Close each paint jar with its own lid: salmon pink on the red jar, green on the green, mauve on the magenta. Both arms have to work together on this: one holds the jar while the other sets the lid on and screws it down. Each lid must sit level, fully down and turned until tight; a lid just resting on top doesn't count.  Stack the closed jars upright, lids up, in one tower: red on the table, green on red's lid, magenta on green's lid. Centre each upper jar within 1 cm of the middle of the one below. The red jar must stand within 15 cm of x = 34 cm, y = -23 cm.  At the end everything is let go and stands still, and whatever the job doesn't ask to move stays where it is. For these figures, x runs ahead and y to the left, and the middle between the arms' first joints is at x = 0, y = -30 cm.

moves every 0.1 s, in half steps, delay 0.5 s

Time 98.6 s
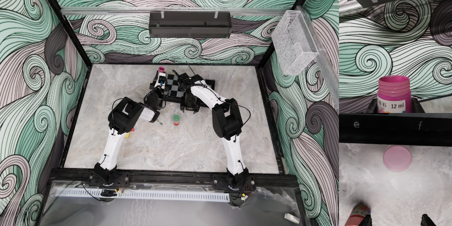C562 R518735376500600496598499480052 L482700428511474596596526496032

R503500507 L494492501
L496492501
L496492499
L498492500
L500492500
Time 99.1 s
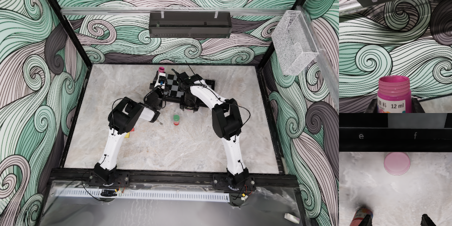C562 R518734378502600500597498478052 L482700428511475596596526496032

L500492500
L500492500
L500494500
L500494500
L500494498
L500494498
L500496498
L500496498
L500496498
L500496498
L500496500
L500496498
R500504502 L500496498
R501508506504500501500 L500496500
R501520515508500500500 L500496498
R504530523515500499500
R510546531520500494500
R513552539526500493500
R512544543524500494500
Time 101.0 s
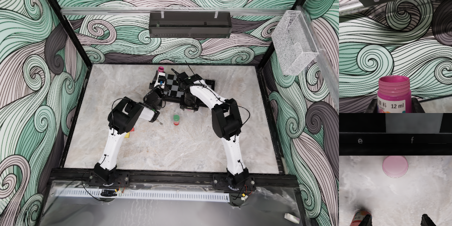C562 R519735378504600501597497478052 L482700428510474596597526497032

R510534543519500496500
R509524538513500496495
R510522531507500497495
R512516523
R510508520
